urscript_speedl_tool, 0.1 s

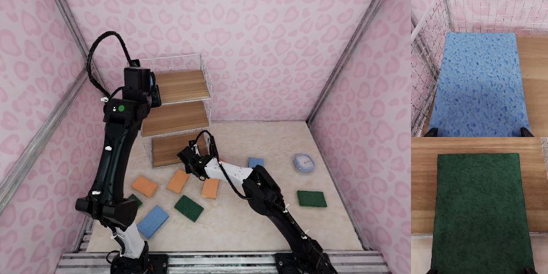R -59 854 548, -11 76 64, 98 -2 19, 57. L -219 445 572, -21 45 87, 97 0 23, 60. Camera 894, -1 77 64, 100 1 0

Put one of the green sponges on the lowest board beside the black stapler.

speedl(in_tool([0.050, -0.005, 0.070, -0.01, 0.12, 0.04]), a=5) # right
rq_move(210) # right
speedl(in_tool([-0.008, -0.008, 0.030, -0.04, 0.01, 0.00]), a=5) # left
rq_move(202) # left
